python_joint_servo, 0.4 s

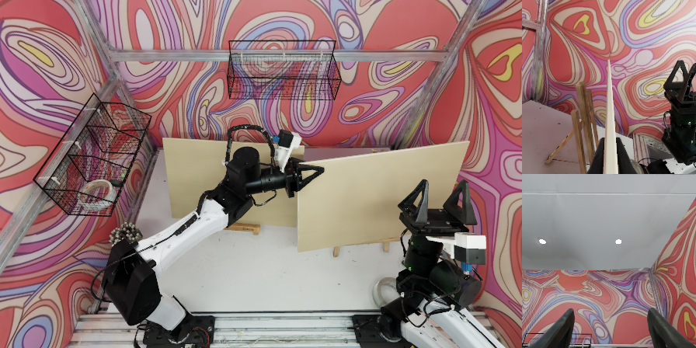R joints 24 34 23 75 11 -22, 156 -277 489, 46 -1 89, -2 -100 -1, 69. L joints -42 87 73 18 39 -23, 281 -76 395, 18 -98 7, -92 -14 35, 8. Camera -130 62 879, 64 0 -77, -1 -100 -1
right.servo_j([0.420, 0.599, 0.404, 1.314, 0.186, -0.382])
right.gripper.move(0.069)
left.servo_j([-0.731, 1.511, 1.277, 0.308, 0.677, -0.394])
left.gripper.move(0.008)

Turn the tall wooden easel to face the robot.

right.servo_j([0.419, 0.599, 0.404, 1.314, 0.183, -0.375])
right.gripper.move(0.070)
left.servo_j([-0.766, 1.556, 1.321, 0.317, 0.735, -0.339])
left.gripper.move(0.000)
